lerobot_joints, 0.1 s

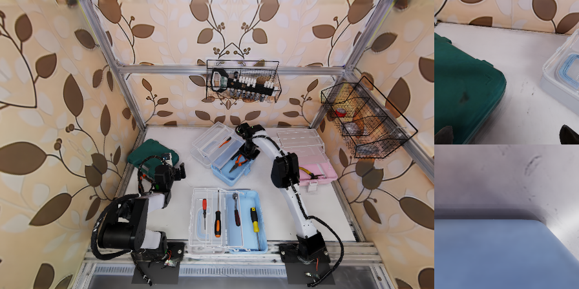R joints 23 151 141 -78 3 63, 474 -112 19, 6 -3 -100, -64 -76 -1, 12. L joints -3 81 21 36 -2 -7, 374 292 95, 91 -1 -41, 3 -100 9, 93. Camera -130 60 882, 64 1 -77, 1 -100 0
{"right_j1.pos": 23.2, "right_j2.pos": 151.1, "right_j3.pos": 140.8, "right_j4.pos": -77.6, "right_j5.pos": 3.1, "right_j6.pos": 63.1, "right_grip.pos": 13, "left_j1.pos": -3.1, "left_j2.pos": 81.3, "left_j3.pos": 20.8, "left_j4.pos": 36.0, "left_j5.pos": -2.2, "left_j6.pos": -6.9, "left_grip.pos": 100}

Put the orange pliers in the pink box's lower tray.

{"right_j1.pos": 22.9, "right_j2.pos": 144.0, "right_j3.pos": 136.7, "right_j4.pos": -76.6, "right_j5.pos": 1.0, "right_j6.pos": 62.4, "right_grip.pos": 0, "left_j1.pos": -3.1, "left_j2.pos": 81.3, "left_j3.pos": 20.8, "left_j4.pos": 36.0, "left_j5.pos": -2.2, "left_j6.pos": -6.9, "left_grip.pos": 100}
